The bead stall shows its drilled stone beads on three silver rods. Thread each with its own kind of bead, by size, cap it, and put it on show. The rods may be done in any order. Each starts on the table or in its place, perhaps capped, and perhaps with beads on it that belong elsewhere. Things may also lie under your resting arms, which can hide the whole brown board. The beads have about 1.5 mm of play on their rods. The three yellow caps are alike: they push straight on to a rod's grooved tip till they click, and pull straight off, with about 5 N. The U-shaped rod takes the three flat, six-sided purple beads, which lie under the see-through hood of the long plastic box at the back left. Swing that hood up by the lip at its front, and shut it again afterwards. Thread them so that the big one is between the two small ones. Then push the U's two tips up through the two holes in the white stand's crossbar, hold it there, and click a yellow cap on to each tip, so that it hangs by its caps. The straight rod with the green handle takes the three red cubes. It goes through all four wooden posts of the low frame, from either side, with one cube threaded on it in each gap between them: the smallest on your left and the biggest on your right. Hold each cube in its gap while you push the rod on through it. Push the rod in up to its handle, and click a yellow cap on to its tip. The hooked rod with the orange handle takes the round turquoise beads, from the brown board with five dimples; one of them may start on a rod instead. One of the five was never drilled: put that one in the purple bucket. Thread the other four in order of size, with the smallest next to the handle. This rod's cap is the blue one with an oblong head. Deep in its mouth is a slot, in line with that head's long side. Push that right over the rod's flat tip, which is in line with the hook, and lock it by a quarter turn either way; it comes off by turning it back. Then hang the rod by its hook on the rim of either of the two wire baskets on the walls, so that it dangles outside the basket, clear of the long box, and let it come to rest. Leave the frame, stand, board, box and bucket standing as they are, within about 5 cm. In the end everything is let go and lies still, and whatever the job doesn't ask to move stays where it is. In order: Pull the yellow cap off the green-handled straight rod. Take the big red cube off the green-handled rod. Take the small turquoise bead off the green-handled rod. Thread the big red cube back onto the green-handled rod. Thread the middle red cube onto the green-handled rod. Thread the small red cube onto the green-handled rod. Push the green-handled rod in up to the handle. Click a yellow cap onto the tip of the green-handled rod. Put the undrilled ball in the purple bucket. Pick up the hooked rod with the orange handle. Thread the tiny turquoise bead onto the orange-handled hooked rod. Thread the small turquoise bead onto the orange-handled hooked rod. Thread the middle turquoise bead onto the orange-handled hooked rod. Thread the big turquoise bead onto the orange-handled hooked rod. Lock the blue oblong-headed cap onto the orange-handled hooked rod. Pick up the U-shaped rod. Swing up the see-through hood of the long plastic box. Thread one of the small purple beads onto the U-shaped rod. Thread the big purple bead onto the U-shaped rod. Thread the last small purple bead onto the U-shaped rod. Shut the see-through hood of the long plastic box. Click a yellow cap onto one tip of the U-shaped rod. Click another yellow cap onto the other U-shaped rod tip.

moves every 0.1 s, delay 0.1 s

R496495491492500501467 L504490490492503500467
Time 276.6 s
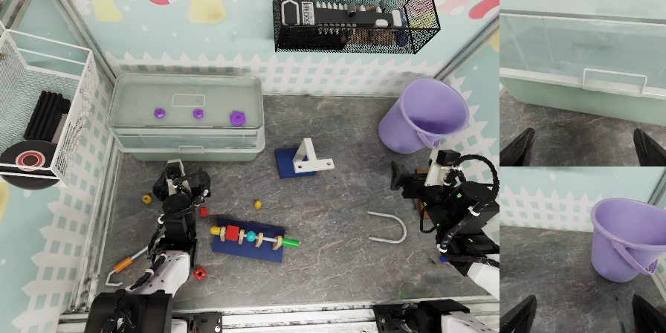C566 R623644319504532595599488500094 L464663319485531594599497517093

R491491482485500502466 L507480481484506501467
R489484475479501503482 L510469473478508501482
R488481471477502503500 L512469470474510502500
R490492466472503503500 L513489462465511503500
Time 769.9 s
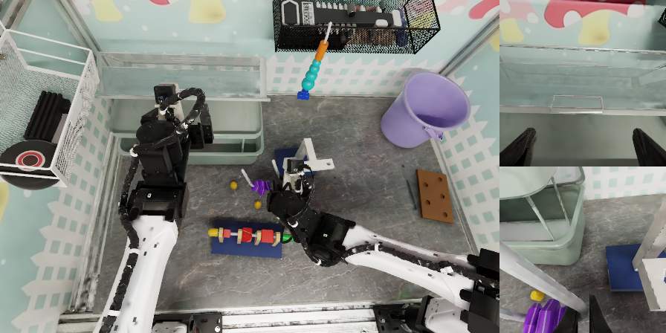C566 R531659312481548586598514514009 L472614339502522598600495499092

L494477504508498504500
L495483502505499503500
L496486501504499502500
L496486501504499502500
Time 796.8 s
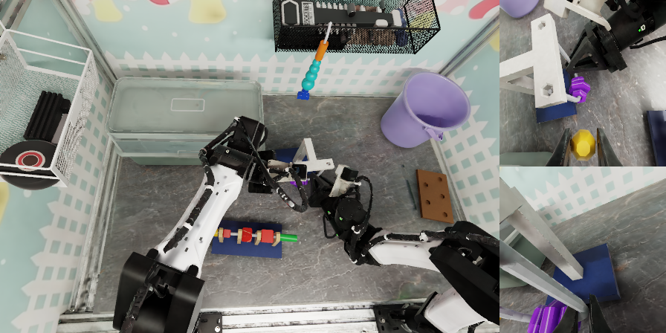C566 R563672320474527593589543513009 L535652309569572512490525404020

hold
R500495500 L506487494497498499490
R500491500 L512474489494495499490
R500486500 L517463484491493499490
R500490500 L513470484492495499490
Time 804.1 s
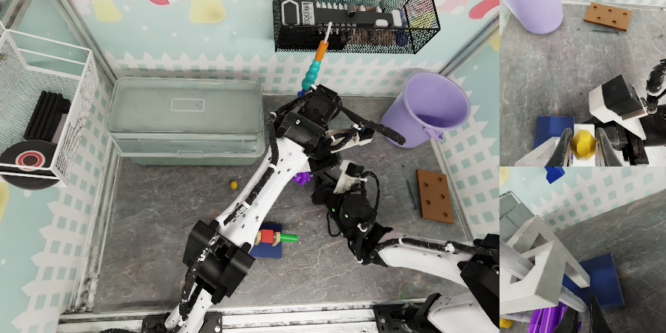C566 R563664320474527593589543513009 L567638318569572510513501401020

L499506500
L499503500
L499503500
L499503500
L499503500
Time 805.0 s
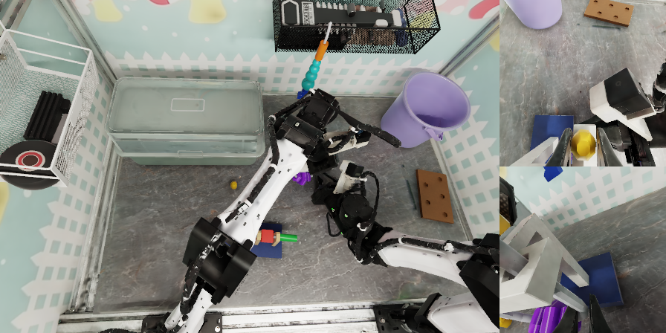C566 R563665320474527593589543512009 L567641318568573509513500401020

R500497500 L499496499
R500497500 L499496499
R500497500 L499496499
R500498500 L499496499
R500498500 L500496499
R501498500 L500497499
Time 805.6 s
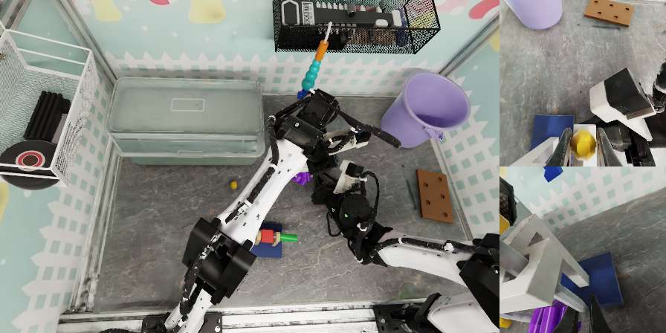C566 R563665320474527593589543512009 L567641318568572510513501401020

L500497499
L500498499
L500498499
L500498499
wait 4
R500500500 L500501500
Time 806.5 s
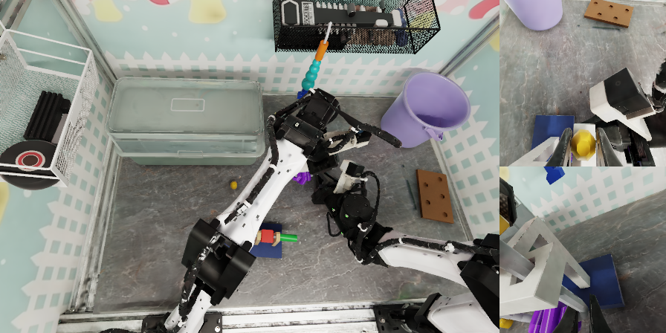C566 R563664320474526593589543513009 L567640318569572510513501401020

L500503500
L500505500
R501499500 L500507500
R501500501 L500507501
L500507501
L500506501
L500507500
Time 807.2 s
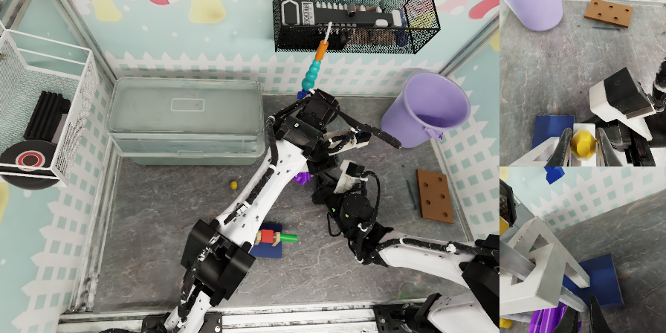C566 R563664320474527593589543513009 L567640318569572510513501401020

L500506500
L500506501
R499498501 L500505500
R499498501 L500505500
R499498501 L501505500
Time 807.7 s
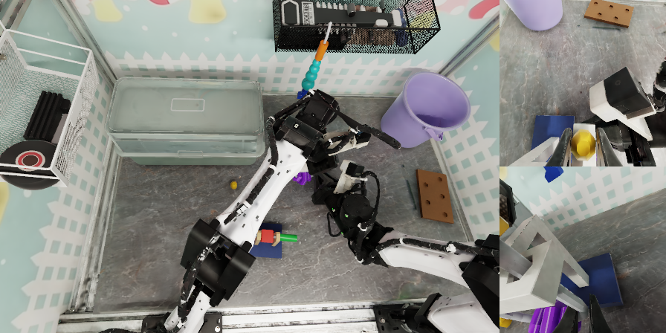C566 R563665320474528593590542512009 L567641318569572510513501401020

R498496501 L500503500
R498496501 L500503500
R498496501 L500503500
R499496501 L501503500
R499496501 L500503500
R499496501 L500502500
R499496501 L500502500
R499496501 L501502500
R499496501 L501502500
R499496501 L500502500
R499496502 L500502500
R499496501 L500502500
R499497501 L500503500
R499497501 L500503500
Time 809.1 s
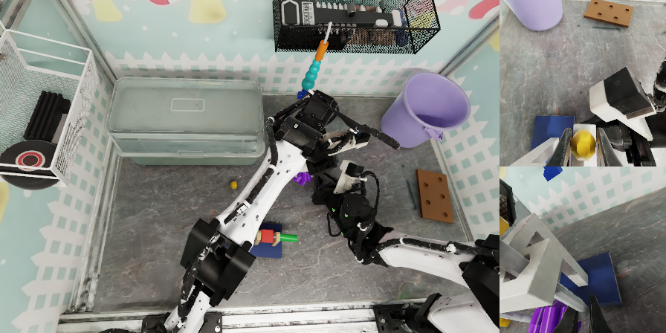C566 R563665320474528592590542512009 L567641318569572510513501401020

R500497501 L500503500
R500497501 L500502500
R499494502503500502492 L499505500498499502490
R498491502504500502492 L498508499498499503490
R498488503504500503492 L497510499497499504490
R498485504505500504492 L496512498496499505490
R499489503504500503492 L497512498497499504490
R499488502504500503492 L496514498496499505490
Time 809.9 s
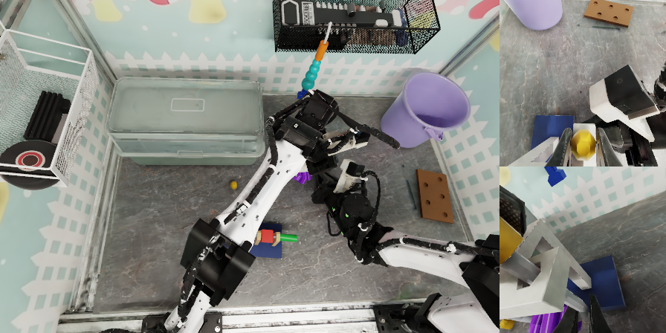C566 R562663320474526593589543513009 L566641318569572510513501401020

R498485502505500503492 L495517498496498506490
R498485503505500504492 L495517498496498506490
R498482503506500504492 L495519498495498506490
R497479504507500505492 L494521498495498507490
R497479504507500505492 L494521498495498507490
R497479504507500505492 L494521498495498507490
R497479504507500505492 L494521498495498507490
R497479504507500505492 L494521498495498507490
R497479504507500505492 L494521498495498507490
R497480504507500505492 L495520497495498506490
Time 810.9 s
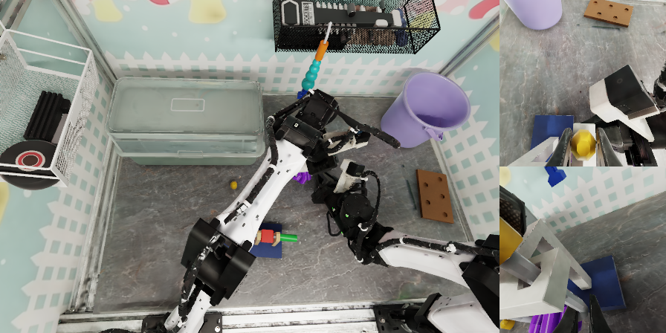C566 R562663320474526593589543513009 L566641318569572510513501401020

R497480504507500505492 L495520497495498506490
R497481503506500504492 L494521497495498506490
R498481503506500504492 L494521497495498506490
R498486502505500503492 L496518498496499505490
R499490502503500502492 L497514498497499504490
R499494501502500501492 L498511499498499503490
R500498500501500501492 L499508500499499502490
R500502499500500500492 L500505500499500501490
R501506498498499499492 L501503501500500500490
R501510497497499498492 L502499502501500499490
R501514496496499497492 L503496502502500498490
R501511497497499497492 L502499502501500499490
R501508497498499498492 L501502501
R501508497498499498492 L501502501500500500518
R501509497498499498492 L501502501500500500518
R501509497497499498492 L501501501500500500516
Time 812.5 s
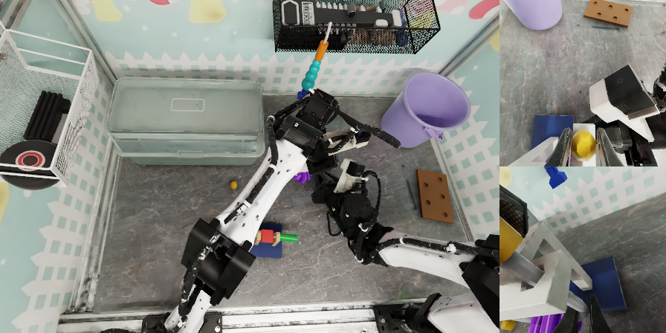C566 R562661321473523594588545514009 L566642318568573509513500401028

R503523495493499495492 L502496502
R504528494491500495492 L501493503503499498500
R503528494491500495492 L501493503503499498500
R503527494491500495492 L494480502503499498500
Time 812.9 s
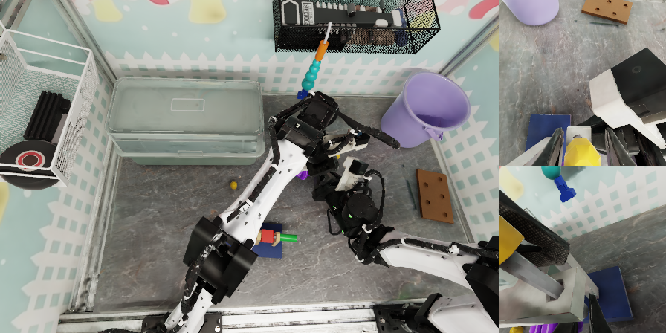C566 R562658321473519594588545516009 L567643317568573508513499401037

R503527494491500495492 L485466501
R504526495491500495492 L485465500
R504526495492500495492 L473463499503496498500
R504525495492499494492 L464465497503493497500
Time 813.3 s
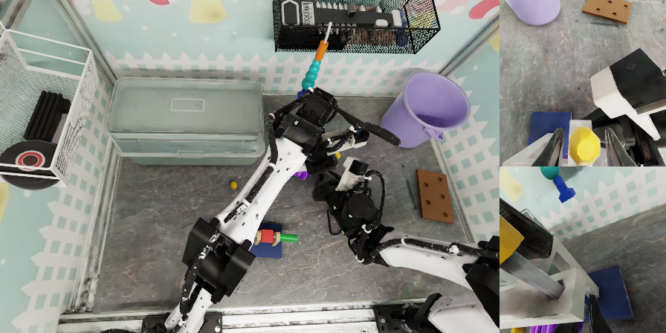C566 R562658321473519594587546516009 L565641318567574508514498401037

R503525495492499494492 L460463493503492497500
R503524495493499494492 L458467495505492496500
R503523495493499494492 L458477497506492496500
R503519496495500494492 L457490497505493496500
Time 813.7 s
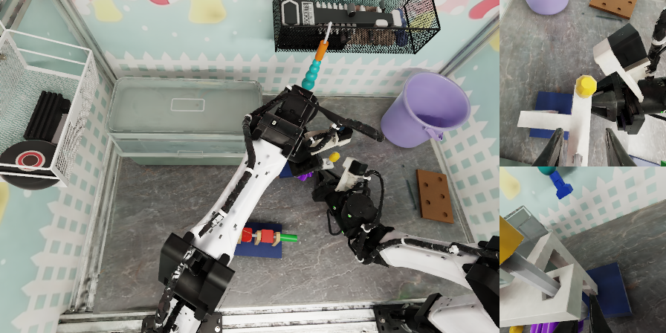C566 R562660321473522594588546515009 L552637315565575512521497402037

R503513497497500496492 L471490501505495496500
R502505498 L473490503507496495500
L473490502508497494500
R501498499 L465494499508497495500
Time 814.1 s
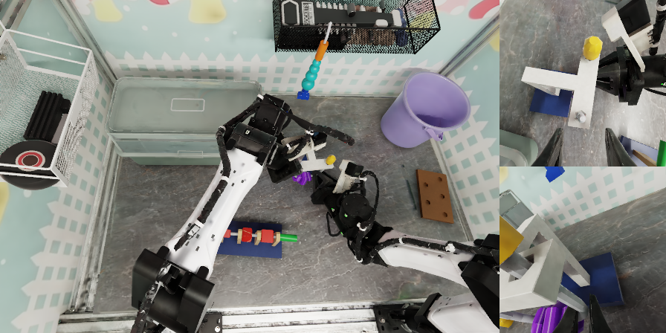C566 R562664320474527592589543513009 L540642313563576515528495404037

R501498499 L474487502509498494500
L476488502509499494500
L476492500509499494500
L469499498508498494500
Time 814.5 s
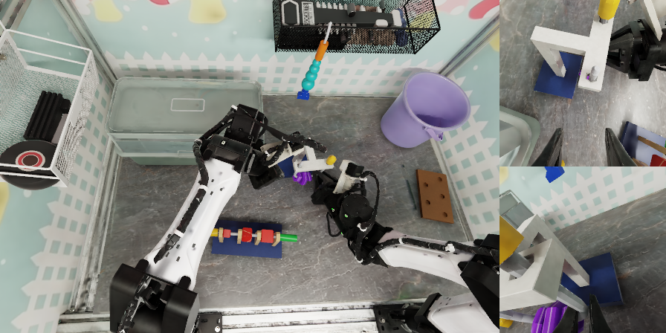C566 R562664320474527593589543513009 L529646312562576518533496406037

L476494501508499494500
L477493502508500494500
L477495502509500494500
L470501499508499495500
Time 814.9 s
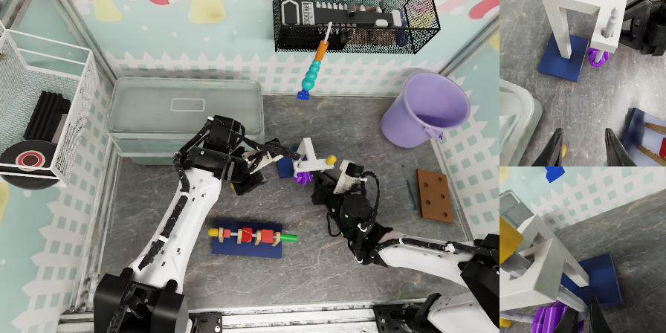C566 R563664320474527593590542513009 L520651311561576521537495407037

L478497500508499495500
L480497502509500495500
L479500502509500495500
L472505502508498495500
